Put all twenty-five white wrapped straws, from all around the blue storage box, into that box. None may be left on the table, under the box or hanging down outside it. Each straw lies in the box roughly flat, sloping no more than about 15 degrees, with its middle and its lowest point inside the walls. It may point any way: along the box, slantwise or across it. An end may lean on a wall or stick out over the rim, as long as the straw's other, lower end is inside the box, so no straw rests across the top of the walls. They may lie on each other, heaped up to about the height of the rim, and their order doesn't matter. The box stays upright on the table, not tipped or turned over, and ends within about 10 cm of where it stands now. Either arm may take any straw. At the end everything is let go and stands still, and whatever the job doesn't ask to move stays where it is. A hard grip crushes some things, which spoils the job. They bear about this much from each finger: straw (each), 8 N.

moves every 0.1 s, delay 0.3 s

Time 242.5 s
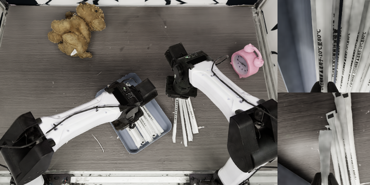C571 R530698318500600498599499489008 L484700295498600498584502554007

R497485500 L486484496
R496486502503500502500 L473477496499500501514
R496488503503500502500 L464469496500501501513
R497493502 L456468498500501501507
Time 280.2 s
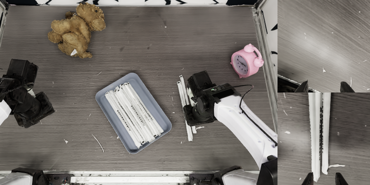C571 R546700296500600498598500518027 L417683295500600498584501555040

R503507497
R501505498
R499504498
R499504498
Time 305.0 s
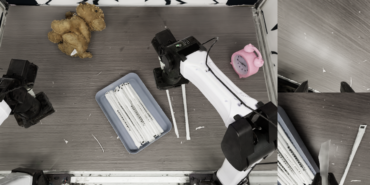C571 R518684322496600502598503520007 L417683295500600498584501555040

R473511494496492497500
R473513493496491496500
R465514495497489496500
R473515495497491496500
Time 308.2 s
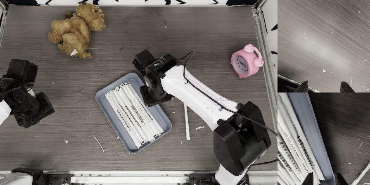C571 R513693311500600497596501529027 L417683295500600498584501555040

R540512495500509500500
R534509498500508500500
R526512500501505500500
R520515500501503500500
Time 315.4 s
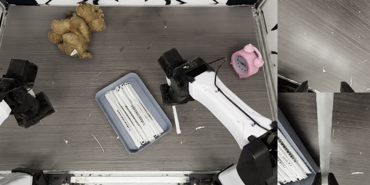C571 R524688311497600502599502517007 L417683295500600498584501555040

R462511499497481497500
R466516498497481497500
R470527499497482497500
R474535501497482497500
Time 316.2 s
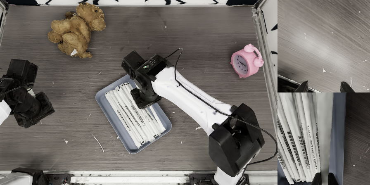C571 R502691310500600498587501549007 L417683295500600498584501555040

R498534501499497499500
R500527500499498498520
R501521499499498498520
R505505498499498498511
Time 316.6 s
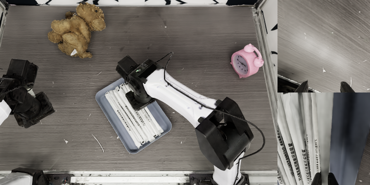C571 R498700311499600499584501554007 L417683295500600498584501555040

R509492496498498498500
R524476493498498498511
R538461490499498498511
R545458489500498499509
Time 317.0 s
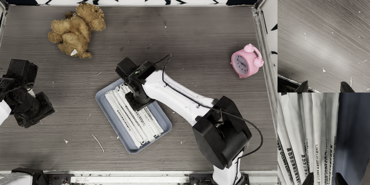C571 R498701311499600499584501554027 L417683295500600498584501555040

R550467487
R551483483497498497500
R537498485495497496500
R536500486496497496500
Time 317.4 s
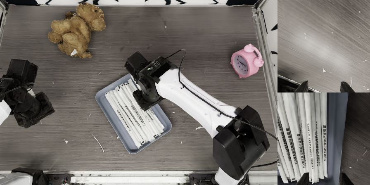C571 R508686310497600502584501554040 L417683295500600498584501555040

R537498488497497498500
R545495485498497498500
R535495489498498499500
R534497489498497498500
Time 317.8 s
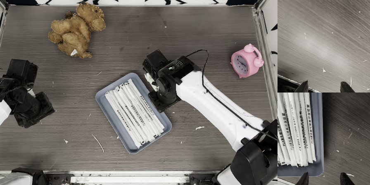C571 R519684306499600499584501554040 L417683295500600498584501555040

R537501488498496498500
R545502484497496497500
R535501487498497498500
R533501488498496499500
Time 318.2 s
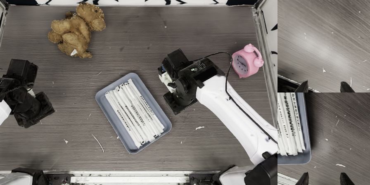C571 R528681304499600500585501553040 L417683295500600498584501555040

R536505487498496498500
R541507485497496498500
R533505487497496498500
R527507489497495499500
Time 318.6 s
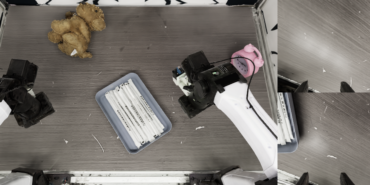C571 R539679302499600501585500553040 L417683295500600498584501555040

R523510490497495499500
R522513489497496499500
R519511491498497499500
R515509493499497499500
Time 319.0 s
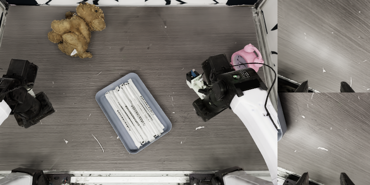C571 R550679299499600500585500553040 L417683295500600498584501555040

R512509495499497500500
R511509496499497500500
R511509496
R511509496
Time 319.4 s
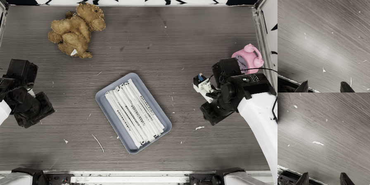C571 R555680296500600499584501554040 L417683295500600498584501555040

R510508496
R507508497
R504507498
R502507498
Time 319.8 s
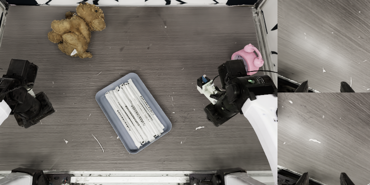C571 R558681296500600499584501554040 L417683295500600498584501555040

R502507498
R502507497
R502507497
R502505498
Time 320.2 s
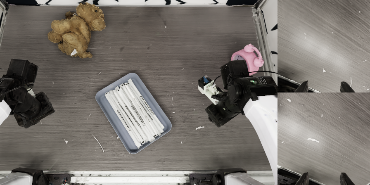C571 R559681296500600499584501555040 L417683295500600498584501555040

R501502500
hold
hold
hold
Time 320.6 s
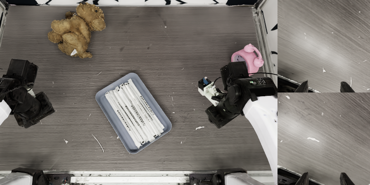C571 R559683295500600498583501556040 L417683295500600498584501555040

hold
hold
hold
hold
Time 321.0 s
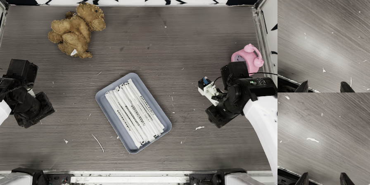C571 R559683295500600498583501556040 L417683295500600498584501555040

hold
hold
hold
hold
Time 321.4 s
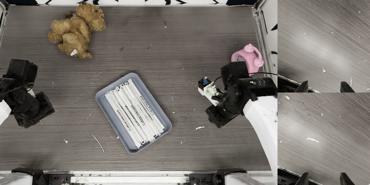C571 R559683295500600498583501556040 L417683295500600498584501555040

hold
hold
hold
hold
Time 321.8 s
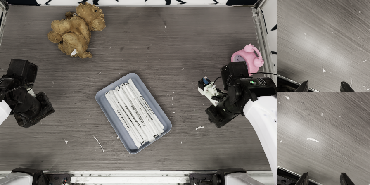C571 R559683295500600498583501556040 L417683295500600498584501555040

done
